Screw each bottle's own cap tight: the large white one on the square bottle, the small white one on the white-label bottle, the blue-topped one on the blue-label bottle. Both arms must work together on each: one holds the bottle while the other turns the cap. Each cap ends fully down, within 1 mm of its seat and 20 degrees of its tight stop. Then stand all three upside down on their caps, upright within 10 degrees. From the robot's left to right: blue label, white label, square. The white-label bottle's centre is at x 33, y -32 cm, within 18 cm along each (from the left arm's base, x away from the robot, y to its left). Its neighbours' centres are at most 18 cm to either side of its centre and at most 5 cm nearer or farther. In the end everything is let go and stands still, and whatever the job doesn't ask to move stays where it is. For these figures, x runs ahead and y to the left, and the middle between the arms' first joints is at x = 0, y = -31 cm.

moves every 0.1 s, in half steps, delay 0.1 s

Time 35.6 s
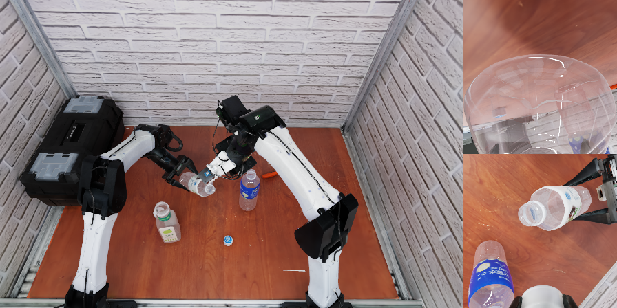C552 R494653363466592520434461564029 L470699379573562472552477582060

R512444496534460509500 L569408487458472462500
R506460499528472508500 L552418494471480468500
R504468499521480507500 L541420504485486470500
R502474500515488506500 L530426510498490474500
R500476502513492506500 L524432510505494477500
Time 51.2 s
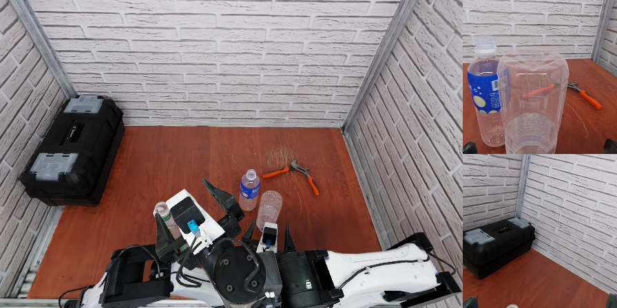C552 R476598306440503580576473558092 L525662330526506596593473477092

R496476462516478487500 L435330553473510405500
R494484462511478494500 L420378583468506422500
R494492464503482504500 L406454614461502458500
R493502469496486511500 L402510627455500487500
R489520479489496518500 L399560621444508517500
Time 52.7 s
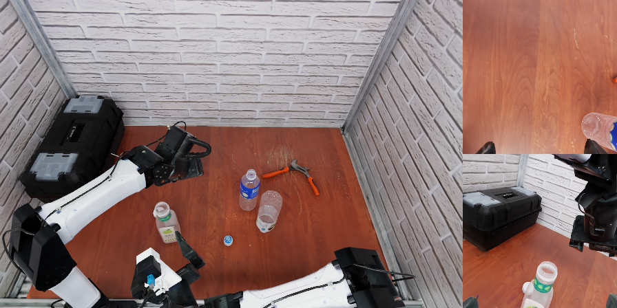C552 R457651307456508590587479544092 L463672373516586549596476511064

R485632559490520540500 L398580457439490512500
R493634556492512540500 L403580450440478507500
R492634554492504540500 L406582444442470507500
R495626545492494538500 L415586438449468508500
R496614539491486536500 L423594433451466510500
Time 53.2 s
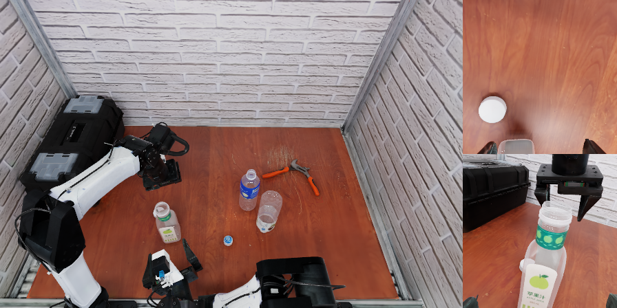C552 R456689318462508592591486538092 L444691368505599516594490533063

R498584529493484533500 L442590438461474508500
R497562521493482531500 L458582452473480506500
R496532513494486529500 L475560468484486502500
R498512510496488527500 L483540484492490501500
R497496509497494523500 L489520494496492501500
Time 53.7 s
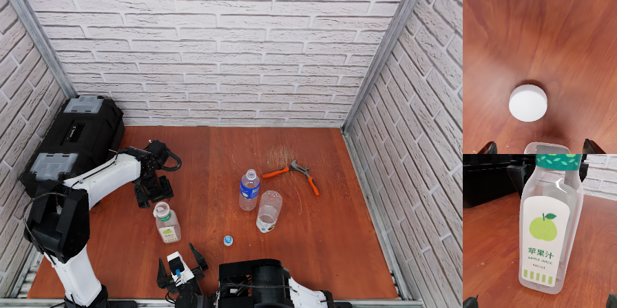C552 R456703320454508588588495547092 L438704362501600503591498542063

R499492508499498516500 L489510494496494501500
R499492508498500512500 L488506490494496501500
R501496508498500510500 L486504486494496503500
R501498508497500509500 L485504484492496503500
R502498510499500508500 L485504484492496503500
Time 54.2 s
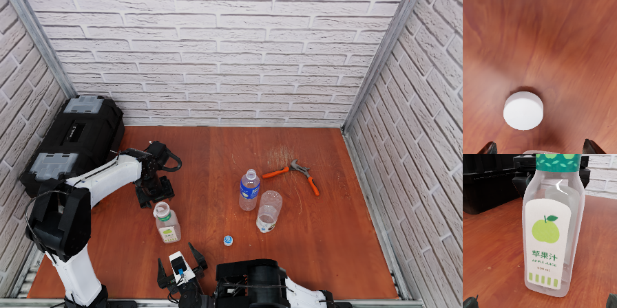C552 R456701321453506588588499547092 L438705363502600504590497543063

R503500508 L485504484494496503500
R503502506 L490502485494498503500
L494500489
L497496496
L498496500
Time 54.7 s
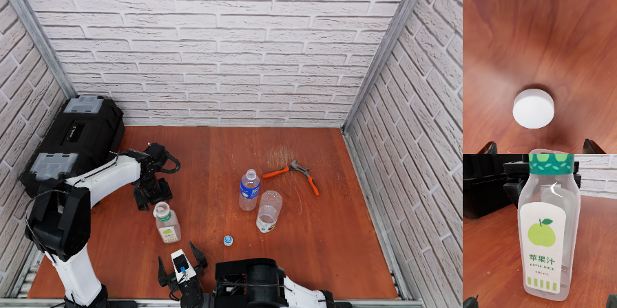C552 R456701321453505588588502547092 L437706361501600501590499544063

L500496502
L500496502
L501496504
L501496504
L501496504
L500496502
L500496502
L500496502
L500496502
L500496502
L500496502
L500496502
L500496502
L500496502
R495500509500504498500 L498508500
R489502520500506498500 L498520498
R479504544500512500500 L495540497
R467504560500516500500 L493558495
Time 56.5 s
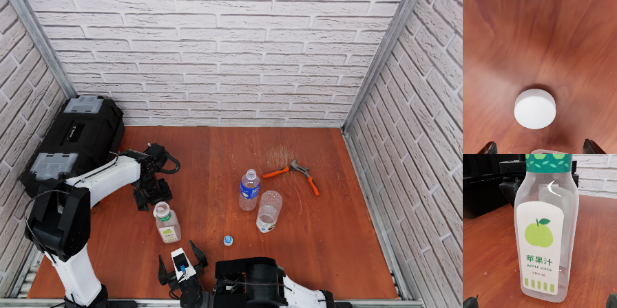C552 R455702326456505590590501544092 L436708360501600501590499544063

R462506571500518500500 L496560499
R464506570500516498500 L497558505
R469508563500514498500 L499550504
R474508557499512496500 L498546500
R477508546499510496500 L498538498
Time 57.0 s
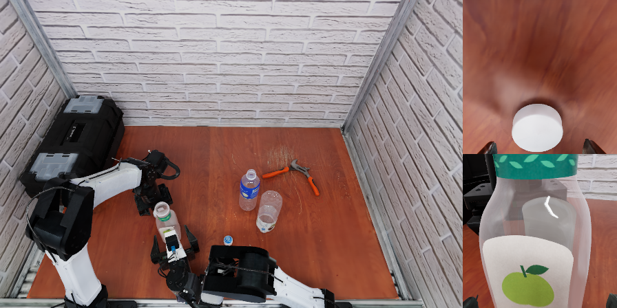C552 R450703339466505594594502534092 L436714360501600503590497544063

R479504536499508496500 L495532497
R484502525 L495528495
R488502516500504498500 L495528493494500501500
R489500508500502500494 L495528491492500501494
R490498504500500500494 L495528491492500501494
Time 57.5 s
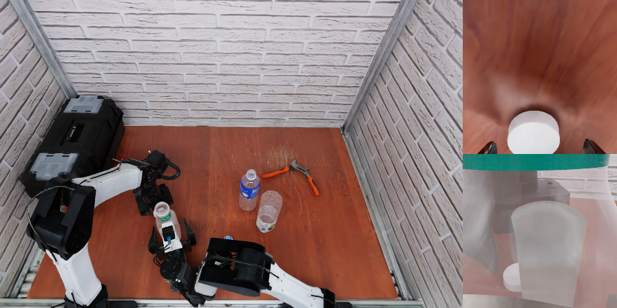C552 R448705344470506595595501530089 L436715361501600503590497544059

R492496501500500500489 L496524490492500501489
R492494501500500500489 L499514492496500501489
R492494501500500502489 L502504498500502500489
R492494501500500502489 L502500500500500500489
R494494501500500502489 L502498502500500500489
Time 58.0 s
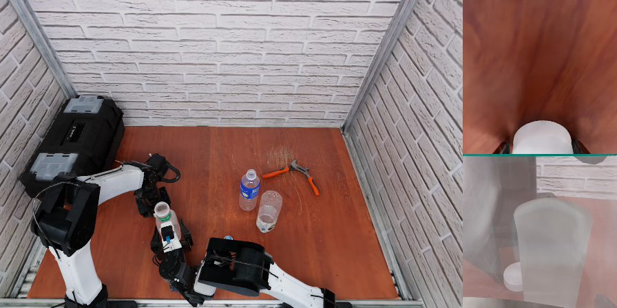C552 R447705344470505595595501530069 L436718360501600501590499544041

R498498500500500500489 L502498500500500500489
R500500500500500500489 L502498500500500500489
R500500500500500500489 L502498500500500500494
R500498500500500500489 L502498500500500500494
R500500500500500500494 L502498500500500500494
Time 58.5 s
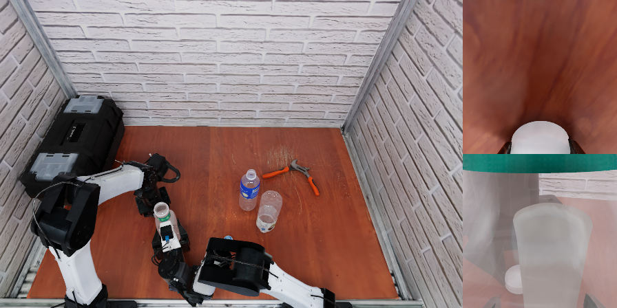C552 R447704344470505595595501530060 L436718360501600501590499544040

R500500500500500500494 L500498502500500500504
R500498500500500500494
R500500500500500500504
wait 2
R500488498 L502488502
R500478498 L502478502
R498466486500494500500 L499450506502500500500
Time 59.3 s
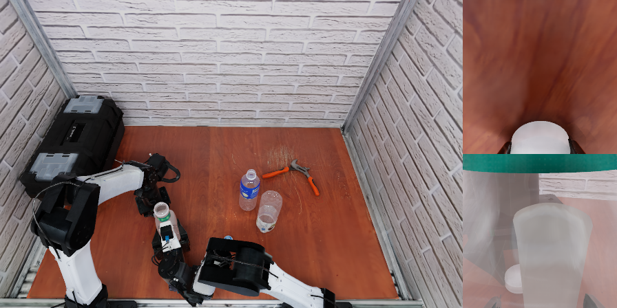C552 R447704344470506595595501530060 L436717360500600501590499544040

R496454476500488498500 L497424509504500499500
R487454470504476487500 L487390530517500495500
R472458466508464476500 L477364550529502493500
R447466470523448452500 L468350552537494488500
R428472477534436430500 L467350548536488486500
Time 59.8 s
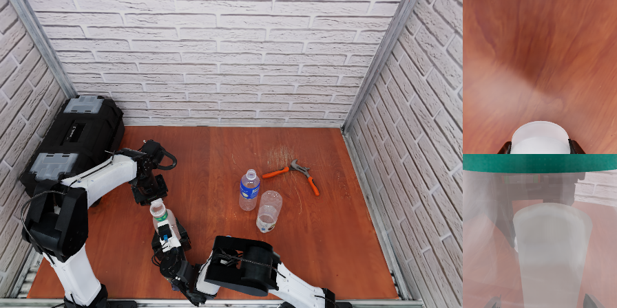C552 R444701341456508589588485545060 L433696369504599514588489546040

R411464498548424422500 L473354520533464479500
R402450517556418420500 L480354501528446471500
R405434537553414437500 L485352472521418456500
R407426541545410450500 L489348457518398445500
R433438537533412463500 L490360435508386434500
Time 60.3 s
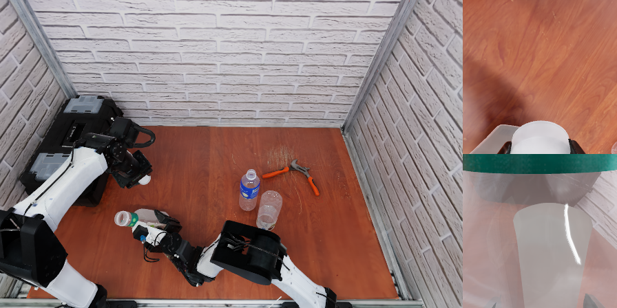C552 R430699350428516568549443566060 L429671368512594532565468569040

R455458533523414466500 L492374422499382427500
R486480526499424480500 L488404413487386427500
R506490523475432494500 L487426407477392431500
R511484504459444506500 L487460417473412443500
R511478490448454514500 L489482431473428456500
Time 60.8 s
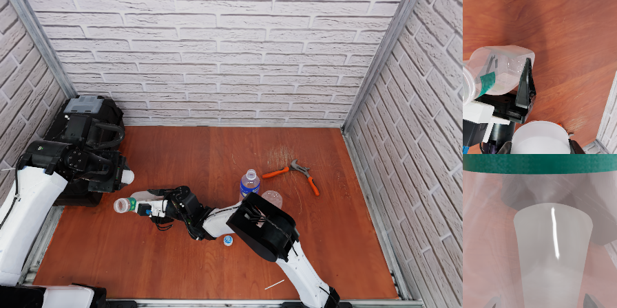C552 R430698364411527536514442580060 L424653352522589539494461592040

R500476474454464515500 L493498453479448471500
R495474466462472514500 L495504468485464480500
R489474469476480512500 L497504482490478487500
R490476477485488510500 L498504488495488491500
R492474485493492507500 L501502492499494494500
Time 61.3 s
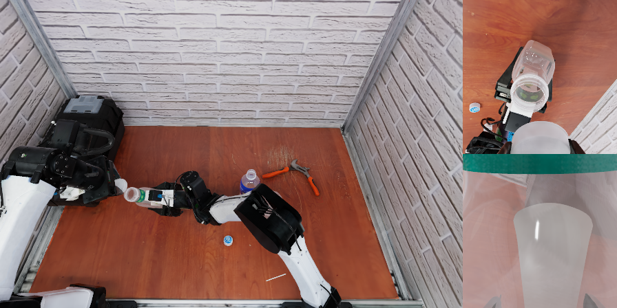C552 R431697361406528517505462593060 L422653346523591535469473591040

R493474491497494507500 L501500496501496494500
R493476493499494506500 L501500496
R493474493501496508500 L501500496
R493474495503496506500
R496478499503498506500 L502496500
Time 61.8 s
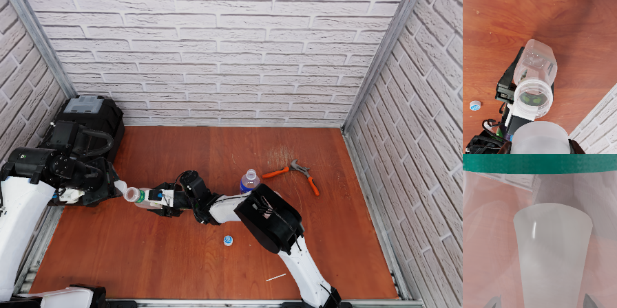C552 R431697361405528515504465593060 L422653345525591534468474591040

R496480501503500506500 L503496504
R496482501 L501498504
R498482502
R501486504
R500488502
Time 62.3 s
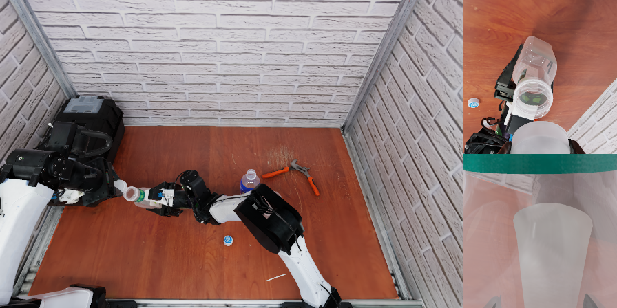C552 R431696361405526514504464593060 L422653345525590536467473591040

R500490500
R500492500
hold
hold
R500506500
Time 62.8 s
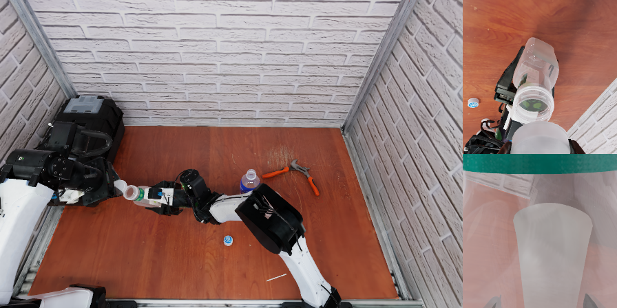C552 R430694361404525515505463593060 L422653346525590536467473590040

R500506500
R502506502
R502506502
R502506502
R500506500
R500506500
R500506500
R502504500 L502508502500502502500
R500504500 L506516501
R500504500 L511530504501506506500
R500504500 L515536506505510507500
R502504500 L516534512507510505500
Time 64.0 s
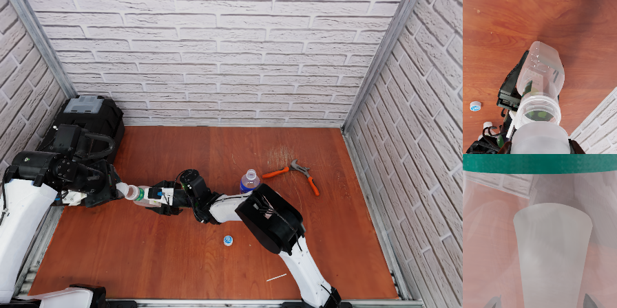C552 R430694361404525515505463593060 L424659345525591533469475592040

R500504500 L513528516509506505500
R500504498 L510522523509504503500
L511524519507502503500
L508526515
L508524511
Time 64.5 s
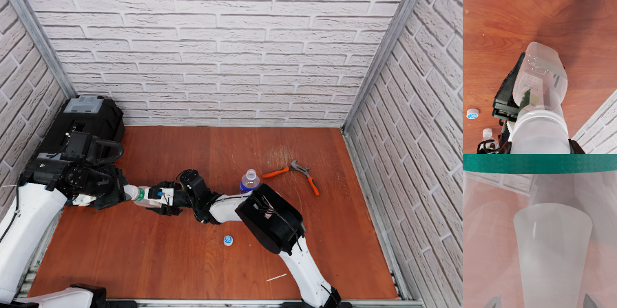C552 R431695361405527515505465593060 L425663348525590536471471591040

R498492500 L507520507
R495490497505496503500 L509518503
R493486495505496505500 L506516501502520510500
R493486495505496505500 L506516499505538517500
R493486493505496505500 L506514499513566528500
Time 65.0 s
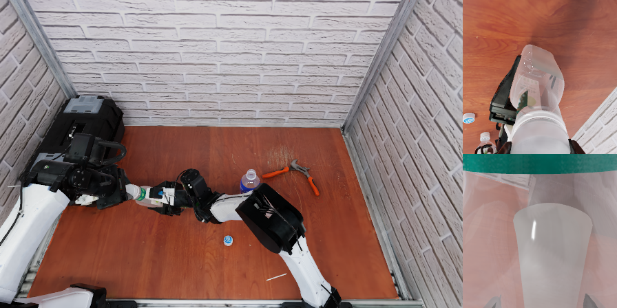C552 R432696362406528516506465593060 L426664349525589538476468592040

R493486493505496505500 L506514497518586538500
R493490493503496504500 L506514497521600545500
R495492493 L504516497524606549500
R495492495 L504516497524612551500
R495494495 L504516497526614551500
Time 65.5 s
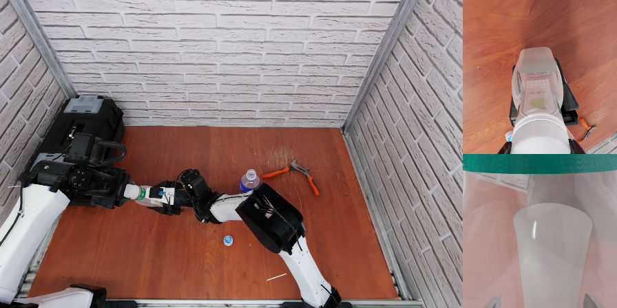C552 R431696362405527517506464593060 L426663350525589538540455580040

R495494495 L502516498526614553500
R495494495 L502516498526616553500
R495494495 L502516500526616553500
R495496497 L502516500526616553500
R495496497 L502516502526616553500
